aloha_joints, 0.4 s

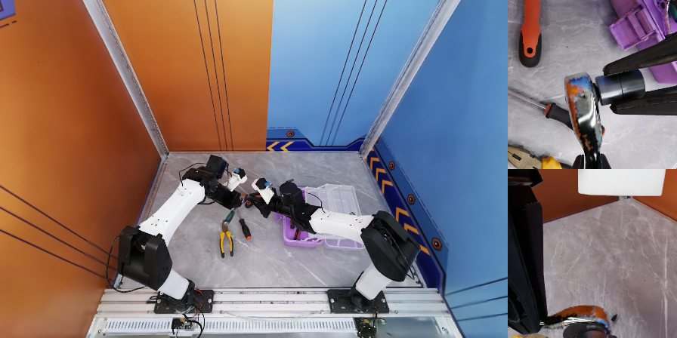R joints 43 97 53 25 -18 -3, 322 69 186, 45 84 -30, 88 -48 -3, 17. L joints -20 89 77 -59 26 13, 298 121 184, 14 -51 -85, -62 -72 32, 8. Camera -126 57 880, 65 0 -76, 0 -100 0
[-0.350, 1.546, 1.349, -1.024, 0.457, 0.219, 0.09, 0.755, 1.693, 0.927, 0.442, -0.314, -0.060, 0.18]

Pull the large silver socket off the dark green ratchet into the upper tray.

[-0.282, 1.574, 1.347, -1.029, 0.467, 0.287, 0.00, 0.738, 1.604, 0.852, 0.409, -0.321, -0.068, 0.00]
